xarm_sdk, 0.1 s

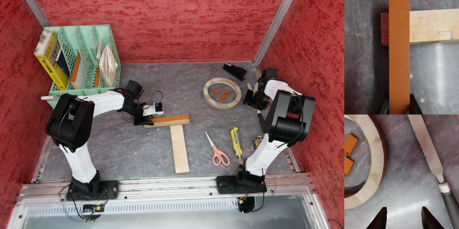R 370 -420 71, 31 -3 -95, -40 -91 -10, 42. L 302 70 51, 0 -54 -84, -100 -1 1, 22. Camera -164 -1 848, 53 -3 -85, -4 -100 1
right.set_servo_cartesian([370.1, -419.8, 71.0, -173.7, -17.1, -25.8])
right.set_gripper_position(396)
left.set_servo_cartesian([302.3, 70.5, 51.3, 179.4, -32.7, -89.0])
left.set_gripper_position(206)

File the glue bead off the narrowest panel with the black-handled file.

right.set_servo_cartesian([347.0, -449.9, 81.4, -178.9, -25.0, -11.9])
right.set_gripper_position(400)
left.set_gripper_position(0)
